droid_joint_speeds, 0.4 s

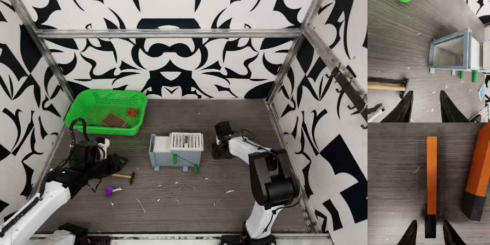R joints 12 103 60 -28 4 9, 375 -239 26, 34 -1 -94, 3 -100 2, 31. L joints -14 60 37 -22 19 -37, 274 176 136, 55 -48 -69, 7 -79 61, 34. Camera -108 -57 884, 62 -1 -79, -1 -100 1

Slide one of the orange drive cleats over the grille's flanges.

[0.00, 0.03, -0.01, 0.05, 0.00, 0.00, 0.64, 0.00, 0.00, 0.00, 0.00, 0.00, 0.00, 0.62]
